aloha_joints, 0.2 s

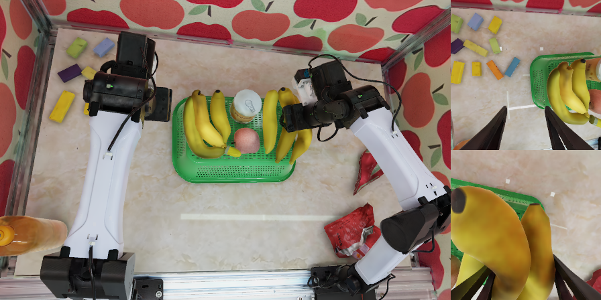R joints 19 119 108 -65 -1 7, 431 -148 134, 23 9 -97, 21 -98 -4, 73. L joints -7 107 109 -70 6 -4, 421 230 221, 35 -15 -92, -10 -99 12, 57. Camera 149 194 849, 26 -19 -95, -5 -98 19
[-0.128, 1.866, 1.897, -1.227, 0.109, -0.068, 0.64, 0.336, 2.074, 1.889, -1.132, -0.017, 0.116, 0.82]

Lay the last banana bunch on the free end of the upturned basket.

[-0.003, 1.701, 1.693, -1.196, 0.180, 0.104, 0.63, 0.335, 2.073, 1.851, -1.066, -0.032, 0.101, 0.36]
